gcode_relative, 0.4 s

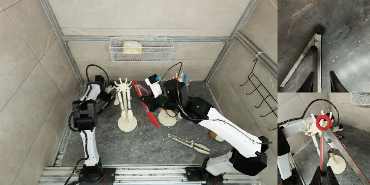R 262 55 391, 51 75 -41, 71 -64 -29, 12. L 494 303 65, 28 -16 -95, -50 -87 0, 28. Camera -115 85 886, 64 -2 -77, -1 -100 1

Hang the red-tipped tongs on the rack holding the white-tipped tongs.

T1 G91 G1 X-1.7 Y9.4 Z-9.9 A-0.1 B0.1 C0.1 S0.0
T2 G91 G1 X-0.9 Y-0.3 Z-0.3 A0.1 B0.2 C-0.2 S28.0
